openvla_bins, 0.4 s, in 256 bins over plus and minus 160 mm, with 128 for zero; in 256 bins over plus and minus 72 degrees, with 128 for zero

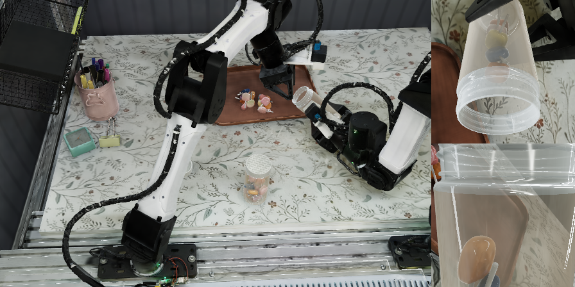R 264 -74 1089, -31 -60 74, 64 -71 -30, 53. L 174 -130 1043, 47 64 60, -21 75 -63, 43. Camera 861, 0 -64 -77

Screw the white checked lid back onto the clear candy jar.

123 128 127 126 123 127 35 59 162 110 128 128 128 253
